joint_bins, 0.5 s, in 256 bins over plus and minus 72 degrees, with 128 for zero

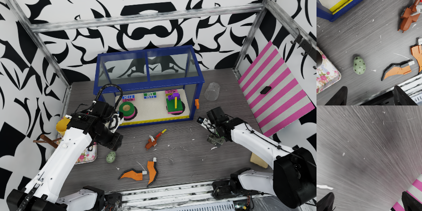R joints 17 72 39 -40 21 -37, 252 -291 77, 36 -26 -90, 69 -57 44, 94. L joints -22 72 67 -73 2 9, 217 213 180, 15 -10 -98, -51 -86 1, 61. Camera -93 30 889, 56 -4 -83, -10 -99 -3

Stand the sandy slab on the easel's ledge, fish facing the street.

72 130 139 99 130 72 251 128 128 128 128 128 128 164
